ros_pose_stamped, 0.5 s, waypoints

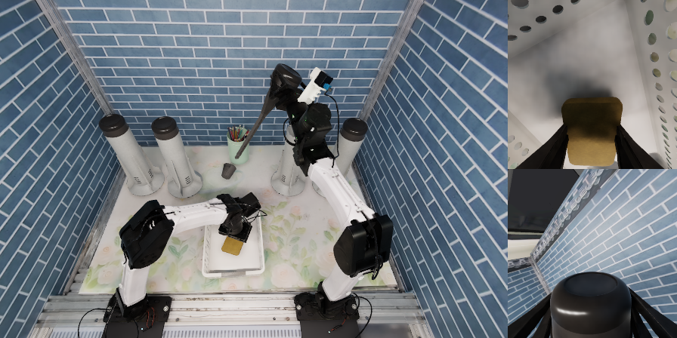R 494 -164 537, 87 24 42, 44 -75 -49, 86. L 245 -6 28, 10 -4 -99, -36 -93 1, 59. Camera -128 -57 881, 64 -2 -77, -1 -100 1
right_pose: {position: {x: 0.4937, y: -0.1636, z: 0.5369}, orientation: {x: -0.533, y: 0.081, z: -0.768, w: 0.346}}
right_gripper: {position: 0.0856}
left_pose: {position: {x: 0.2446, y: -0.0057, z: 0.0277}, orientation: {x: 0.982, y: -0.181, z: 0.051, w: 0.013}}
left_gripper: {position: 0.0590}

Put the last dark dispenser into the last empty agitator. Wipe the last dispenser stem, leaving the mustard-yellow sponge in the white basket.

right_gripper: {position: 0.0444}
left_pose: {position: {x: 0.2426, y: -0.0035, z: 0.0273}, orientation: {x: 0.982, y: -0.181, z: 0.046, w: 0.010}}
left_gripper: {position: 0.0185}
